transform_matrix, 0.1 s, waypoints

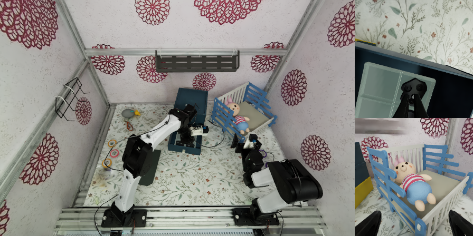R 357 -311 143, 99 -15 -4, -15 -99 -1, 94. L 344 -17 120, 1 -34 -94, -100 -7 2, 6. Camera -116 62 882, 64 -1 -77, -1 -100 0
right matrix: 0.037 -0.155 0.987 0.357 -0.016 -0.988 -0.154 -0.311 0.999 -0.010 -0.039 0.143; gripper: 0.094
left matrix: 0.067 -0.998 0.007 0.344 -0.937 -0.066 -0.342 -0.017 0.342 0.016 -0.940 0.120; gripper: 0.006

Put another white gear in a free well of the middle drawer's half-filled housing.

right matrix: 0.036 -0.154 0.987 0.357 -0.018 -0.988 -0.154 -0.311 0.999 -0.012 -0.039 0.143
left matrix: 0.066 -0.998 0.016 0.351 -0.944 -0.067 -0.323 -0.022 0.324 0.006 -0.946 0.111; gripper: 0.000
